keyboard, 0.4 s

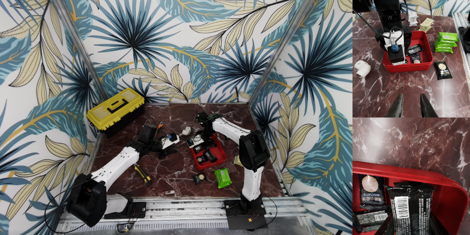R 166 836 444, -18 98 -8, -41 0 91, 42. L 8 720 360, 83 54 15, 19 -1 -98, 22. Camera 895, 2 78 62, 100 -2 0

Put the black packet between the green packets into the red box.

R> f1 i1 z15
